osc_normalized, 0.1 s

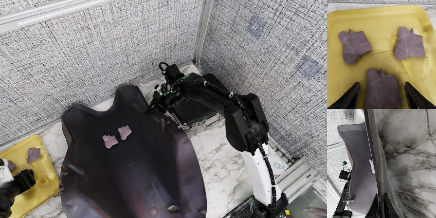R 515 -140 111, 18 80 -57, -39 -47 -79, 8. L 562 411 23, 67 1 -74, 1 -100 0, 67. Camera 152 -2 752, 46 -27 -85, -51 -86 -1

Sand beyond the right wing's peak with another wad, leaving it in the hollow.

[0.000, 0.000, 0.000, 0.000, 0.000, 0.000, 0.97, 0.000, -0.002, 0.003, 0.000, 0.000, 0.000, -0.49]
